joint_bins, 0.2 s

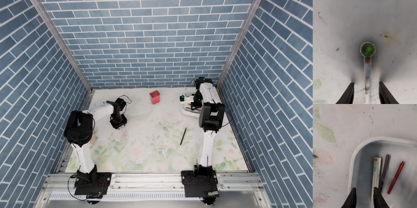R joints -6 130 119 -79 -8 -89, 440 -336 90, 1 14 -99, 99 -15 -1, 25. L joints -18 115 78 -53 0 -53, 340 191 16, -1 0 -100, 57 -82 -1, 41. Camera -138 -86 882, 62 1 -79, -2 -100 -3

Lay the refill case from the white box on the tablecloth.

124 137 133 133 124 126 74 128 128 128 128 128 128 110
